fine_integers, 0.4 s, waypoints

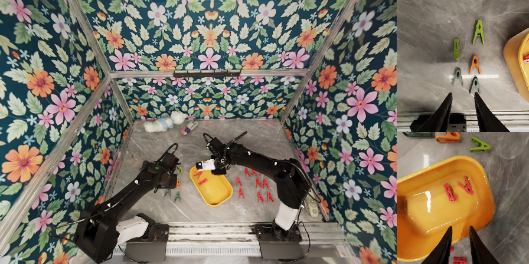R 279 -14 104, 11 26 -96, 98 12 15, 30. L 203 215 103, 19 -1 -98, -2 -100 0, 37. Camera -109 54 904, 63 1 -77, 0 -100 -1
27933,-1445,10411,-19803,-22857,-4235,2997,20315,21518,10312,31207,-245,3049,3683

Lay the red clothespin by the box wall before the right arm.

25561,3004,9925,-14663,-25971,-3791,2864,20320,21512,10319,31202,-262,3057,3790
